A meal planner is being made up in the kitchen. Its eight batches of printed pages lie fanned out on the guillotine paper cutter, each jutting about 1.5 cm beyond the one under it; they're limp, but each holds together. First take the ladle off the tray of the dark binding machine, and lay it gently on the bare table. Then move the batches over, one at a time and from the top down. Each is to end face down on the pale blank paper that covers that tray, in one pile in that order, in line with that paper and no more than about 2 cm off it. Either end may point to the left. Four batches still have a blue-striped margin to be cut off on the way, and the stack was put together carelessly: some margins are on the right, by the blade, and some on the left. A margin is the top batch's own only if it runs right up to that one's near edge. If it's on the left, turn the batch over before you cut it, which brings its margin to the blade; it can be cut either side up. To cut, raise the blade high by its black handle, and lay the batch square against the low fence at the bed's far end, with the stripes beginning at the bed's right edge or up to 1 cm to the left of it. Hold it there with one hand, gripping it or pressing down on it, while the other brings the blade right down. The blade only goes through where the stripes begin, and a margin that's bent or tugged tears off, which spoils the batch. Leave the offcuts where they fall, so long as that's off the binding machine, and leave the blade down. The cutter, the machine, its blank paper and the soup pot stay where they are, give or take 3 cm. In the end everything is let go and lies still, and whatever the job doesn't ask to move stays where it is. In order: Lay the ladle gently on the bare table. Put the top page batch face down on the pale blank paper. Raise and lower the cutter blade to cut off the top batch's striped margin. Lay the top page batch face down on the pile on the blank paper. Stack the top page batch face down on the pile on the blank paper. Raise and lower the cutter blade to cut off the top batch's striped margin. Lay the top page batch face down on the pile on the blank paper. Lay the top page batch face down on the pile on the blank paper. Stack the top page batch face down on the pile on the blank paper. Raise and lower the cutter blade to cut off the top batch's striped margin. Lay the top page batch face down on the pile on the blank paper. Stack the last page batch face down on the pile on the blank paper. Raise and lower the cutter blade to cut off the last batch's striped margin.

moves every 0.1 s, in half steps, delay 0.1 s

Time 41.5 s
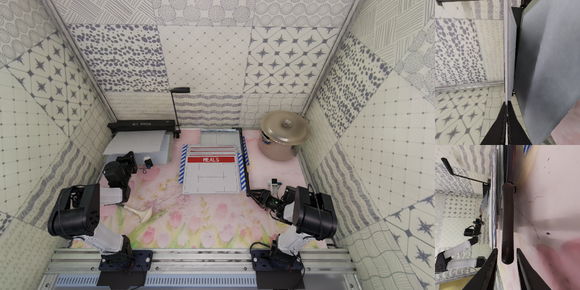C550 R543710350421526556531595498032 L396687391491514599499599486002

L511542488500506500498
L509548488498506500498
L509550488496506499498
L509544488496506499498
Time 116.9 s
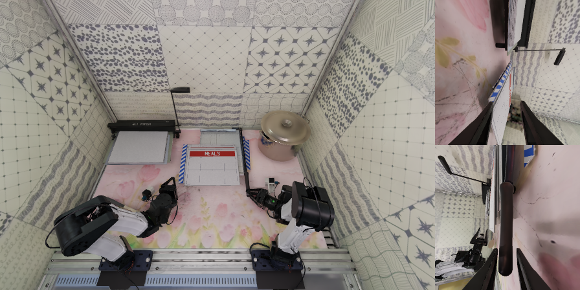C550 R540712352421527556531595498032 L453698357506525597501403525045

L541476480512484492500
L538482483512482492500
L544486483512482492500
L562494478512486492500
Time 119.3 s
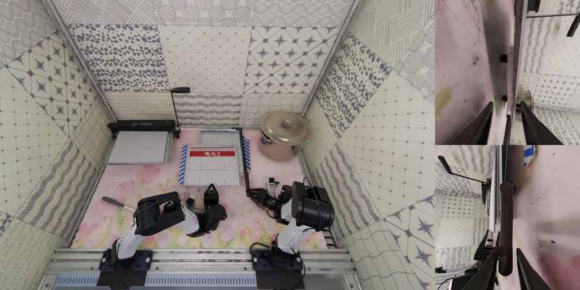C550 R540712352421527556531595498032 L496711357502519598499402519045

L502486519
L503486513
L502486509505496497500
L505482507505496497500
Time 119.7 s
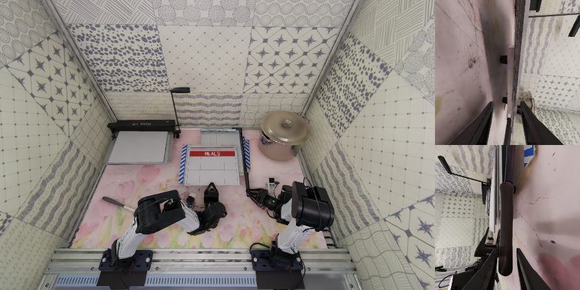C550 R540712352421527556531595498032 L496711358502519598499402519045

L503482507505496497500
L503484507505496497500
L501486506505496497500
L497488504505496497500
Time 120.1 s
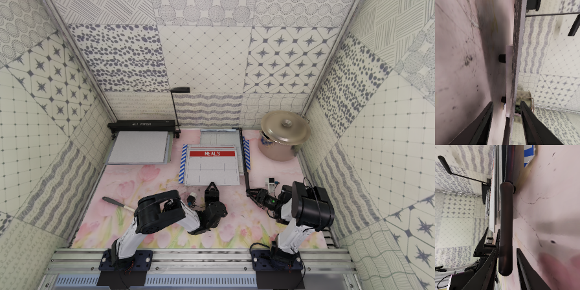C550 R540712352421527556531595498032 L497710359502519598498402519045

L495492503
L496496501
L496500501
hold
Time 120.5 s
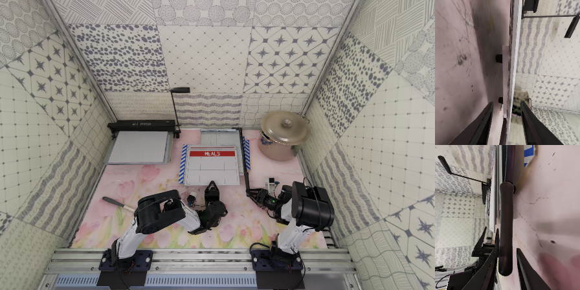C550 R540712352421527556531595498032 L497709359501517599497401517045

hold
hold
hold
L502492500498500502460
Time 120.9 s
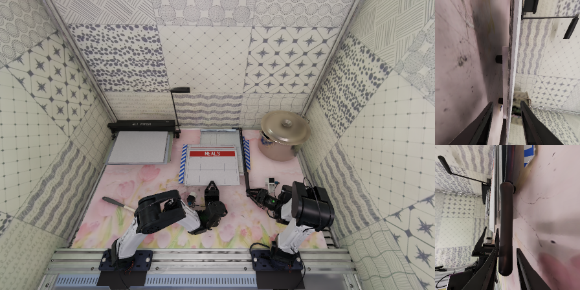C550 R540712352421527556531595498032 L497709359501517599497401517045

L502482500498500502460
L502478500500500500474
L502472498500502498494
L502472498
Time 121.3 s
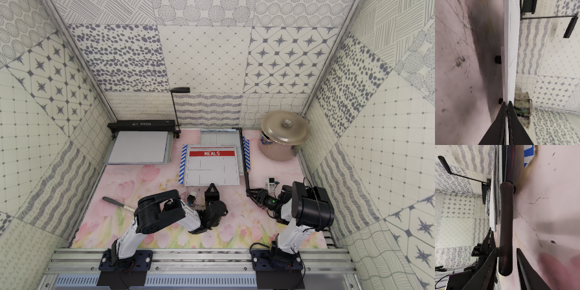C550 R540712352421527556531595498032 L497708360500517599499401517004

L502474498
L502476498
L502474498
L502450500505502497498
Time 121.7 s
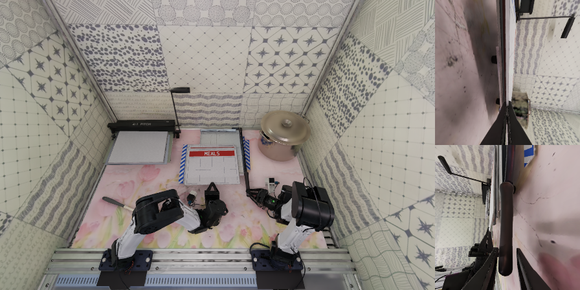C550 R540712352421527556531595498032 L497706360500516599499401516002

L502424502513502497498
L502390511519502496498
L501366516524502495498
L497390514518502494498
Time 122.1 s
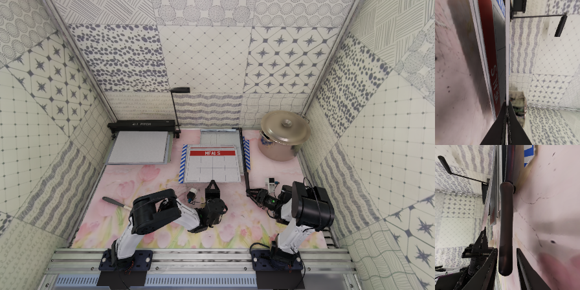C550 R540712352421527556531595498032 L497698361500510599500401510002

L499420506511502494498
L502452500507502495498
L505466497505504495498
L505466497506504493498
